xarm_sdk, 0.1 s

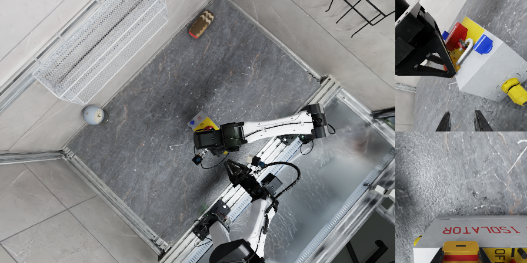R 249 58 121, 3 28 -96, 100 -7 1, 31. L 141 59 126, 96 -5 -28, -26 -57 -78, 24. Camera 289 91 928, 5 -5 -100, -73 -68 0
right.set_servo_cartesian([249.1, 57.6, 121.4, 179.6, -16.1, 86.3])
right.set_gripper_position(276)
left.set_servo_cartesian([141.0, 58.7, 126.3, -109.9, -34.4, -81.7])
left.set_gripper_position(214)

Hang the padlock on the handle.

right.set_servo_cartesian([248.8, 57.3, 121.4, 179.6, -16.0, 86.3])
right.set_gripper_position(393)
left.set_servo_cartesian([140.9, 58.5, 126.3, -109.9, -34.3, -81.7])
left.set_gripper_position(209)
